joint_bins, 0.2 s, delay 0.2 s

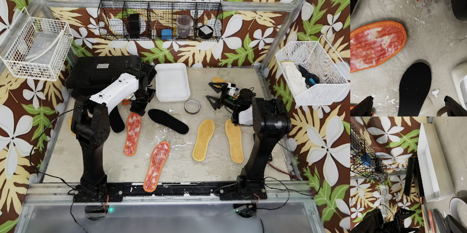R joints -4 117 46 64 -52 90, 459 -195 119, 65 76 -7, -11 0 -99, 84. L joints -27 116 99 -66 -1 -94, 377 125 100, 12 -2 -99, 92 -38 12, 88. Camera -147 8 871, 52 -3 -85, -2 -100 2

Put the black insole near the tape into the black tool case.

128 128 128 128 128 128 242 117 140 140 124 130 124 250
